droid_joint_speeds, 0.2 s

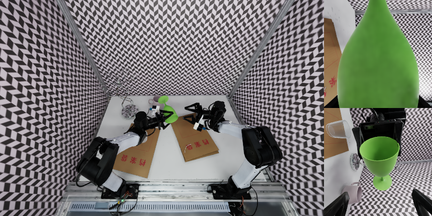R joints 10 105 56 49 -76 -87, 379 -74 219, 8 100 -1, 6 0 100, 93. L joints -24 94 44 50 45 -89, 348 19 223, 34 -94 -1, 0 -1 100, 81. Camera -42 66 798, 63 1 -78, 0 -100 -1

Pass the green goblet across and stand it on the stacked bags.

[-0.01, -0.02, 0.01, -0.09, -0.01, -0.07, 0.00, 0.00, 0.00, -0.01, 0.03, -0.02, -0.03, 0.26]
